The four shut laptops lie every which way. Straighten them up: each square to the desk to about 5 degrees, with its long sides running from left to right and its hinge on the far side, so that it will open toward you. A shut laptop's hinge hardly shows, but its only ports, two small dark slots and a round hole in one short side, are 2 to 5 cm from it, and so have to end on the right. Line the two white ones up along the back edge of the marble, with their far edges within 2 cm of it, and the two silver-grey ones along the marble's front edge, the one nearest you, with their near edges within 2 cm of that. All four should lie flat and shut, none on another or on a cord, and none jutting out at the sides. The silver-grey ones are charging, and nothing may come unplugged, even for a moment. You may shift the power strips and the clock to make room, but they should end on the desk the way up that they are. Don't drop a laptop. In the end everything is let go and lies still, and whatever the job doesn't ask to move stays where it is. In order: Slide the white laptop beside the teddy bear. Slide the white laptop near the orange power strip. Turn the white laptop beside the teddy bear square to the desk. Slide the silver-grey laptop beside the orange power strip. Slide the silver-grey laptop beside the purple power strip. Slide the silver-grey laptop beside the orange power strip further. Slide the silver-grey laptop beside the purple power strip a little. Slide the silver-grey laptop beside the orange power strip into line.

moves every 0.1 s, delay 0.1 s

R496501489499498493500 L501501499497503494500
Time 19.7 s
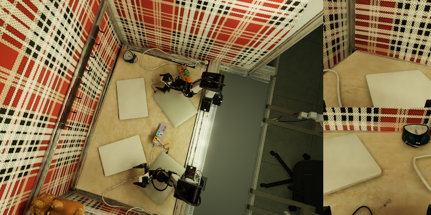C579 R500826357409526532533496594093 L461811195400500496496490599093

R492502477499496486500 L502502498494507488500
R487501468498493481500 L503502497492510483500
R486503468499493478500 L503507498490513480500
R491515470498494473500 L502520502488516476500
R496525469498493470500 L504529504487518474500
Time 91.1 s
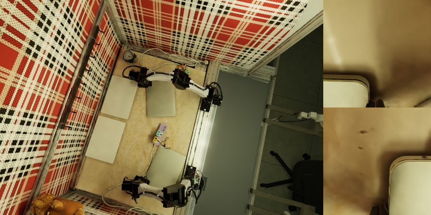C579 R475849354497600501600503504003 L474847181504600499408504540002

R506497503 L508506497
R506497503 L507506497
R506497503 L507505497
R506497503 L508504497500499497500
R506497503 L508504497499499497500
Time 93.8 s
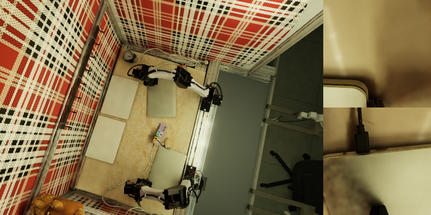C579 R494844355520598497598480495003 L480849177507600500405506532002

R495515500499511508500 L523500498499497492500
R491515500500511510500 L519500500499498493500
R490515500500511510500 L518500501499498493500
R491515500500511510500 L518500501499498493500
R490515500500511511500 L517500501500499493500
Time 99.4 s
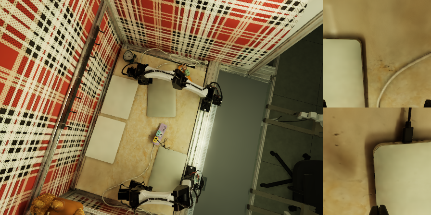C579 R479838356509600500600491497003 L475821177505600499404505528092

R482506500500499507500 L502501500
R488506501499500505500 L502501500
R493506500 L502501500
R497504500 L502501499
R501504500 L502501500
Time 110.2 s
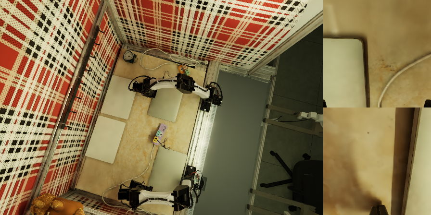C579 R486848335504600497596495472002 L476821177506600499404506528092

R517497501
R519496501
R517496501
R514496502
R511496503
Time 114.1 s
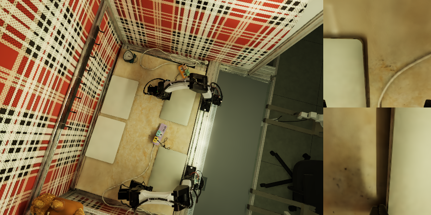C579 R514847331509600499596491473002 L476821177506600499404506528092

R520507486495500493500
R522507486495500493500
R524507485495500493500
R522507486495500492500
R520508486495500492500
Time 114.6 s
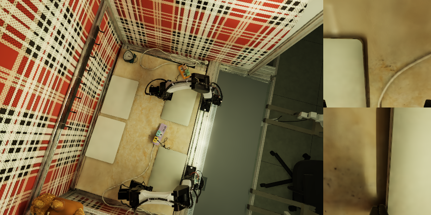C579 R516847330508600499596492473002 L476821177506600499404506528092

R517508487495500492500
R517508487495500492500
R517508487495500492500
R517508487495500492500
R517508487495500492500
R517508487495500492500
R521509485495499492500
R524510483495499492500
R528510481495499492500
R529510480495499491500
R529509481495499491500
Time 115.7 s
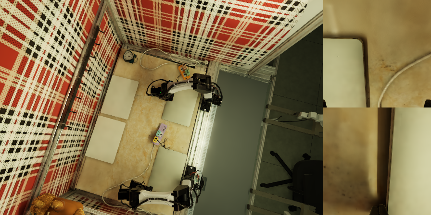C579 R518847329507600500596494474002 L476821177506600499404506528092

R525509483495500491500
R525508484494500491500
R524508484494500491500
R526508483494500491500
R525508483495499491500
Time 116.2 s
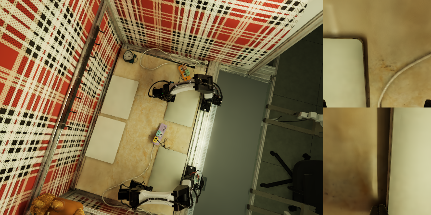C579 R520848327507600500596493474002 L476821177506600499404506528092

R523508484495499491500
R521508486495500491500
R520508487494500491500
R520508487494500491500
R520508487494500491500
R520508487494500491500
R519508487494500491500
R520508487494500491500
R505504489495501498500
R491501491495502504500
R477498493496502510500
R462495495496503516500
R460480495496503516500
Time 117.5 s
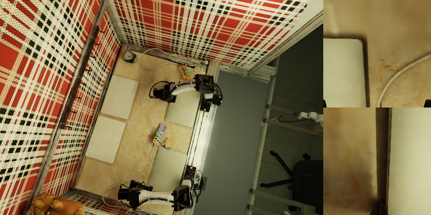C579 R521847326507600500596494474002 L476821177506600499404506528092

R458465495496502516500
R456448488497499513540
R458439482498496510540
R464439478499493505540
R472443476501491501540
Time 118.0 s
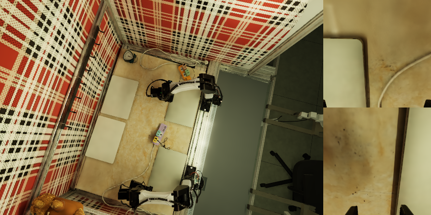C579 R514831324501600499597499477046 L476821177506600499404506528092

R480467484501494500540
R485491492501497500522
R488507497500499501507
R481509497499500504500
R475509496499500506500
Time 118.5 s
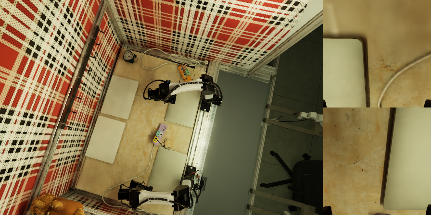C579 R515818320507600501598493483092 L476821177506600499404506528092

R473509496499500507500
R473507496499500508500
R474501496498500510500
R477497496498500510500
R482497497499500508500
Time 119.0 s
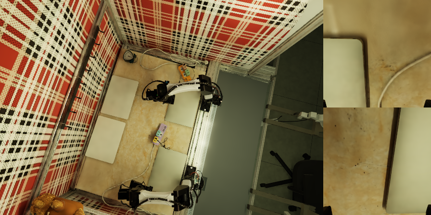C579 R511820320506600501598495482092 L476821177506600499404506528092

R488499497499500506500
R494500498499500503500
R498501499
hold
R502501499
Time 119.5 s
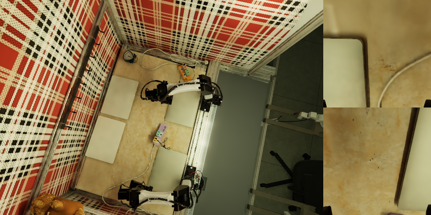C579 R507820319500600500598500482092 L476821177506600499404506528092

R503501499
R503501499
R503501499
R503501499
R503501500
R503501500
R503501500
R502500500
hold
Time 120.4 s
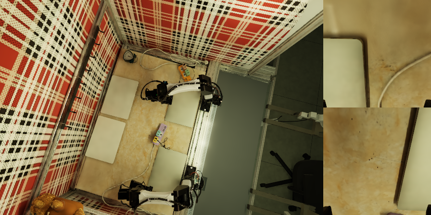C579 R508821319501600500598499482092 L476821177506600499404506528092

hold
hold
hold
hold
hold
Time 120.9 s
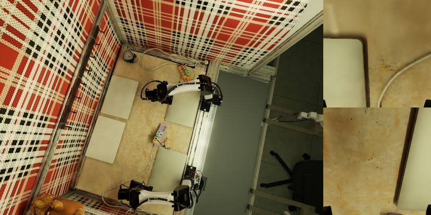C579 R508821319501600500598499482092 L476821177506600499404506528092

done
